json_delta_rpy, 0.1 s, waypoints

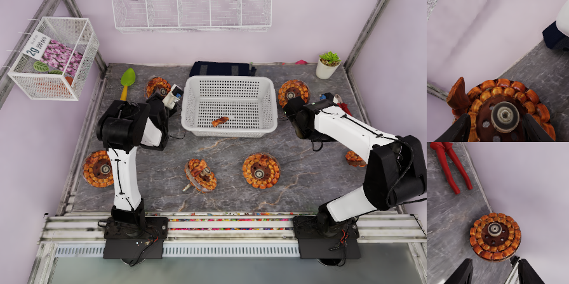R 263 -360 172, 27 -83 -50, -39 -56 73, 44. L 504 258 92, 99 9 -11, -2 -69 -72, 51. Camera -189 42 872, 51 1 -86, 0 -100 -2

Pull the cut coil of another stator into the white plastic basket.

{"right": {"position": {"x": 0.4, "y": 0.3, "z": -0.1}, "rotation": {"roll": -0.3, "pitch": -0.1, "yaw": 0.0}}, "left": {"position": {"x": 19.3, "y": 2.4, "z": -21.0}, "rotation": {"roll": 1.5, "pitch": 2.6, "yaw": 0.6}}}
